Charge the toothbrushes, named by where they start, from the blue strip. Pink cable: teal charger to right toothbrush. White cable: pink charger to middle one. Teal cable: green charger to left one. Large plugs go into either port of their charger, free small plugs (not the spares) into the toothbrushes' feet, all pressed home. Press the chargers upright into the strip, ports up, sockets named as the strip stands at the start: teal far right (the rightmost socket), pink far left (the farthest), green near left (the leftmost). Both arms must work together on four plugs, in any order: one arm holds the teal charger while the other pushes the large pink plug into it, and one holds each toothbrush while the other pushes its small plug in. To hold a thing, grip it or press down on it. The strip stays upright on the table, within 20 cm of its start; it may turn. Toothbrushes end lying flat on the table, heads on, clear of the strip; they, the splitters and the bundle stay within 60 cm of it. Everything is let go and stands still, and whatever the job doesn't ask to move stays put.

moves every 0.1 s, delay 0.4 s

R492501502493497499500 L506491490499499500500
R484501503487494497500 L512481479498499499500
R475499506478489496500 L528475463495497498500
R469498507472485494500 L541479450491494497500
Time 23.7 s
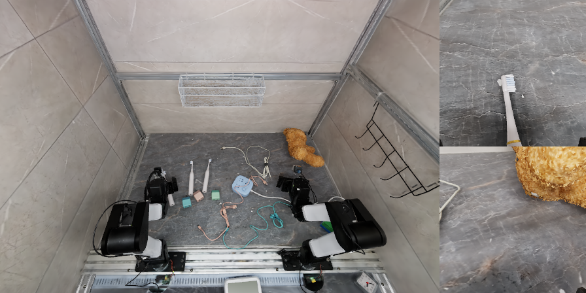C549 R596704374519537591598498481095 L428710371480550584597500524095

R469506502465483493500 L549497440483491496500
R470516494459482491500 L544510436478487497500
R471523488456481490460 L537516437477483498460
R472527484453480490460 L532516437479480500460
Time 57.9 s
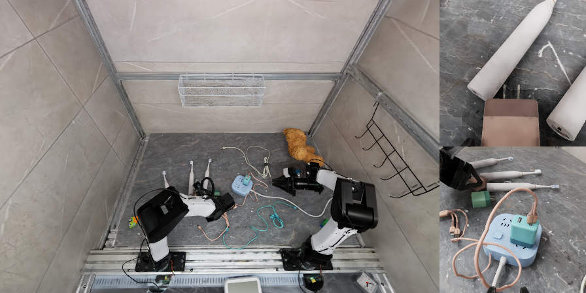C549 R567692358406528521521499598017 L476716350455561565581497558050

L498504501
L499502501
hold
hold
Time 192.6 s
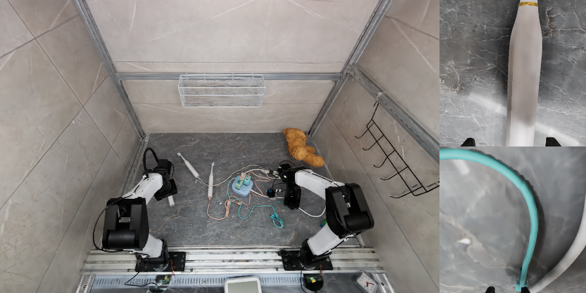C549 R592718338525596486538503592018 L436713352489598515590503544050

R505501505 L501512500499502497500
R510500502 L502505501
R511500501 L503504499499502498500
R512498502 L503505497498502498500
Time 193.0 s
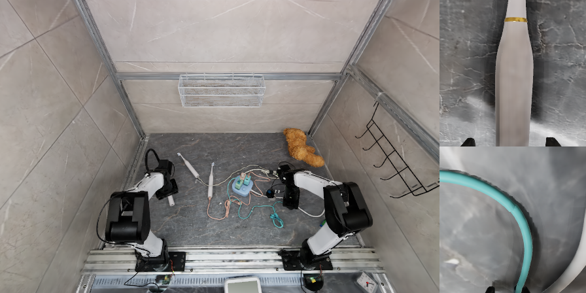C549 R592721339525596489537502593018 L436717355490598516590502543050

R512497502503499500500 L503505496498502498500
R513497501503499499500 L502505496498501498500
R513497501503499499500 L501504497
R510498502503499499500 L500502498
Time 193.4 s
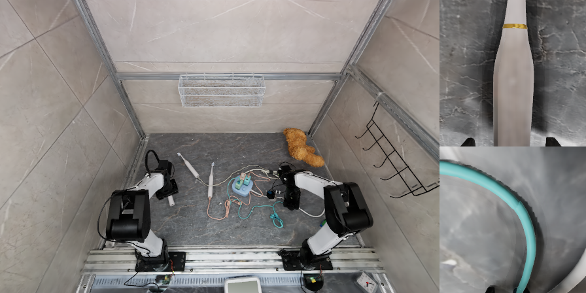C549 R593721338525596488536502593018 L436719356491598517590501543050

R508498503503499499500
R506499504503500499500
R505500504503500499500
R505501504503500499500
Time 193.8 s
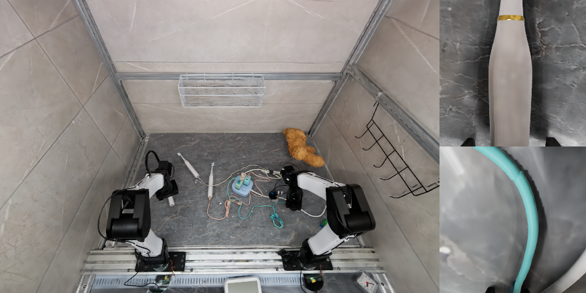C549 R596721338524596489536502593018 L436720355493598516591500542050

R505502504503500499500
R505502504503500499500
R505502504503500499500
R505502504503500499500
R505502504503501499500
R505502504503501499500
R505502504503501499500
R505502504503501499500
R505502504503501499500
R505501504503501499500
R505500504503501499500
R505498504503501499500
R505497504503501499500
R505498504503501499500
R505499504503501499500
R505499504503501499500
R505499504503501499500
R505499504503501499500
R505499504503501499500
R505499503
R503499503
R502499503
R501499502
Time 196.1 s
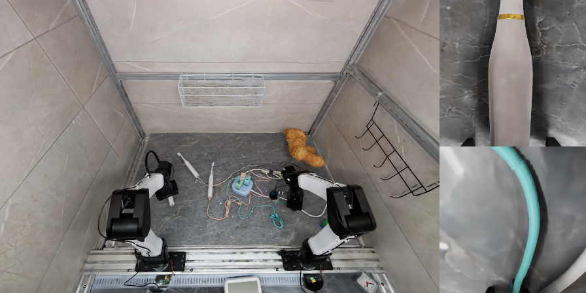C549 R596721338524596489535502594018 L436720355493599516591500542050

R501499502
R500499502501499500482 L500500500500500500460
R500499502501499500482 L500500500500500500460
R499499500500499501492 L500500500500500500469
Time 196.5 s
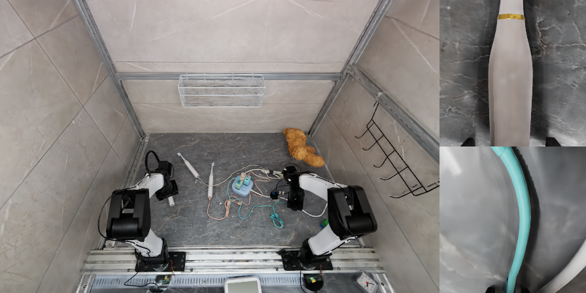C549 R597721338525596490536500593018 L436720355493599516591500542050

R499499500500500501492 L500500500500501500477
R499499499500500501492 L500500500500500500477
L500500500500500500477
hold
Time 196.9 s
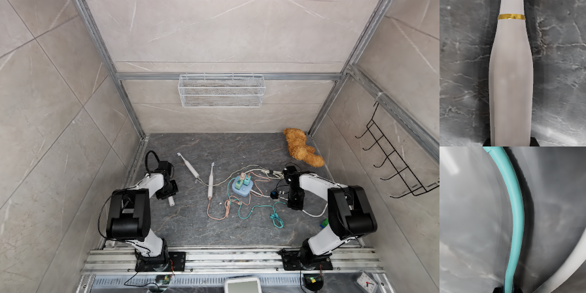C549 R598721339525596491535499594009 L436720355493599516591500542023

hold
hold
hold
R494486495500499500492 L506487500500502498490
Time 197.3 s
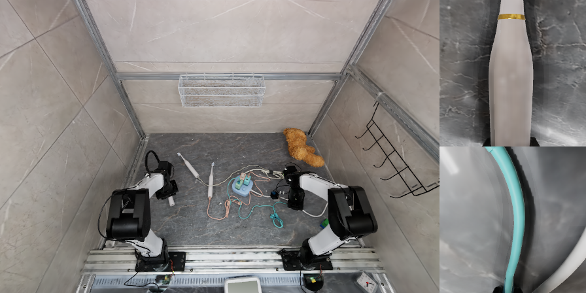C549 R598721339525596492535499594009 L436720355493599516591500542023

R488473489502498501492 L511474499499504497490
R473458479507494503492 L529459498499512489490
R460450471512490505492 L544448500499520481490
R449451463515487507492 L557451497498526474490
R447458456514487507492 L564459492496529471490
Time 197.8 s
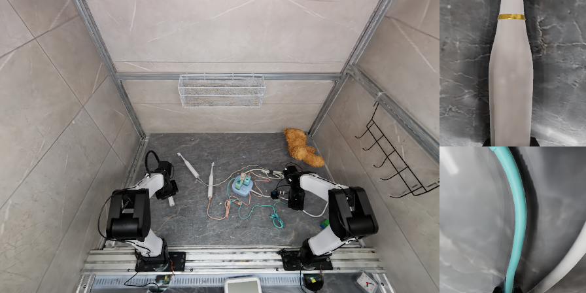C549 R598720338525596492535498594009 L436720354493599515591500542023

R444466457514487507492 L566467487493531470490
R442470462515489507492 L567470486493531469490
R439472471519490508492 L567472488493532469490
R435470482523491510492 L566474487493531468490
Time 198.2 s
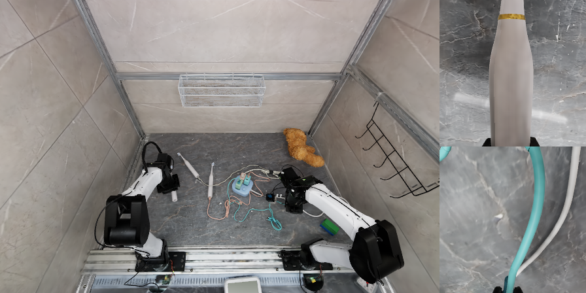C549 R586705333520597512522483596009 L444708356507599515595489530023

R429470493528491513492 L567472487494531467490
R423472501530491516492 L567470487494531466490
R415479512532490518492 L558472488495525471490
R409481518532488520492 L549475489496520476490
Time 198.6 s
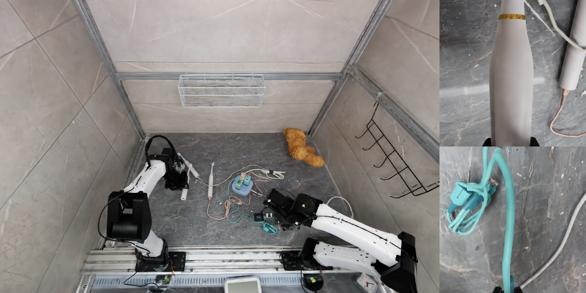C549 R563694316505595532495468595009 L463699353538593502593462501023

R405486527532486521492 L532480490497512483490
R404490531532483521492 L521484493498507488490
R406497536530483519492 L514488495498504491490
R406498539529482519492 L511490497498503493490
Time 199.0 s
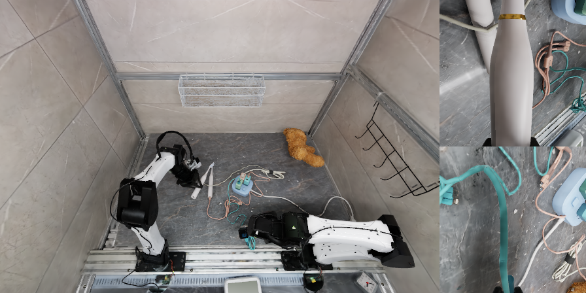C549 R545690312492586551481448584009 L478694352556581485579442481023

R419492535524486518492 L511491498498502493490
R434486530519490518492 L510492499498502494490
R454479518513494516492 L509494499498501495490
R469479510509497514492 L506496499499501497490
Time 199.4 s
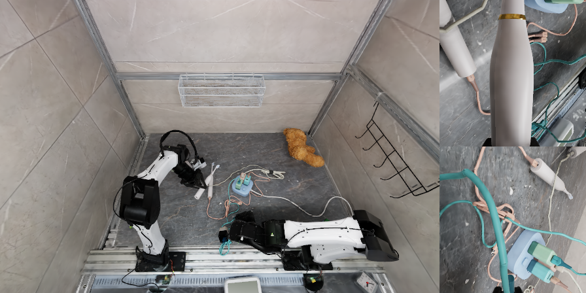C549 R518695320469567568473426561009 L483691350562575479571434476023

R480482505505498511492 L503498499
R485487504504500509492
R488491503502500507492
R490492503502501507492
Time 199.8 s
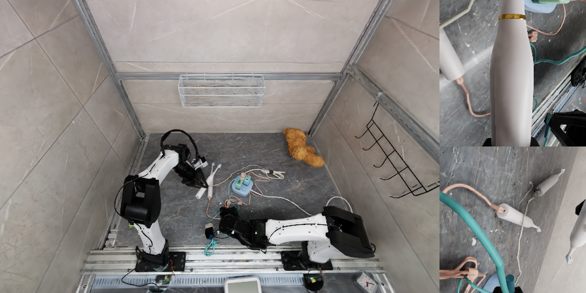C549 R503696327457553573473415546009 L485689349565572477568431475023

R491494503501501506492
R493494502501501504492
R496495502501501503492
R497495501
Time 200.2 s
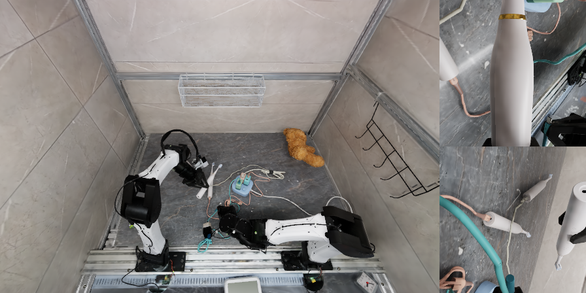C549 R501694328454550573476413544009 L486689349566571477567430475023

R498496501
R499497501
R499498500
hold
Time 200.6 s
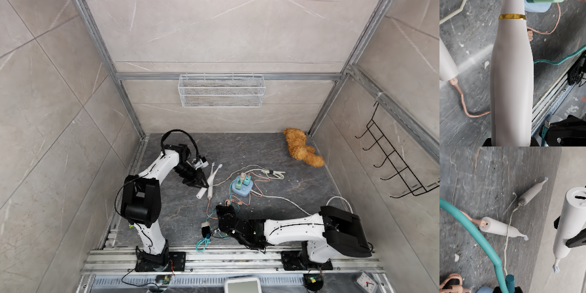C549 R499694328452548574479412543009 L486689349566571477567430475023

hold
hold
hold
hold
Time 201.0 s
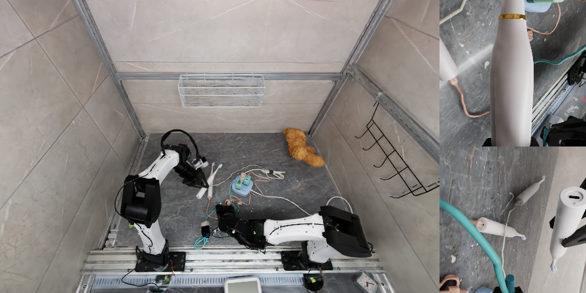C549 R499693328452547574480412542009 L486689349566571477567430475023

R487495497506497502492 L508497499500503495490
R474490495513494505492 L515495498500505491490
R475489496512494505492 L515494498500505491490
R473483497515493506492 L518492496500506489490
R474478501516493507492 L518489496501506487490
